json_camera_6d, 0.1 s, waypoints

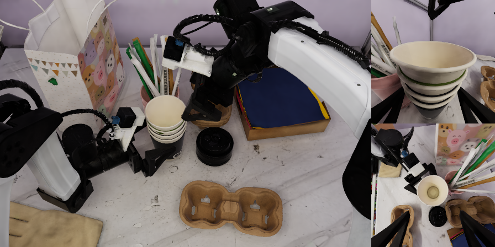R 13 -52 682, -60 39 70, 18 -79 59, 92. L -59 24 781, 86 -37 36, 51 67 -54, 92. Camera 722, -1 -61 -79
{"right": {"position": [0.013, -0.052, 0.682], "rotation": [-0.784, -0.473, -0.403, 0.176, -0.791, 0.586], "gripper": 0.092}, "left": {"position": [-0.059, 0.024, 0.781], "rotation": [0.044, -0.647, -0.761, 0.514, 0.668, -0.538], "gripper": 0.092}}

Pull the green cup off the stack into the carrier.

{"right": {"position": [0.013, -0.057, 0.678], "rotation": [-0.773, -0.486, -0.407, 0.179, -0.783, 0.595], "gripper": 0.093}, "left": {"position": [-0.060, 0.023, 0.781], "rotation": [0.042, -0.645, -0.763, 0.514, 0.668, -0.537], "gripper": 0.093}}
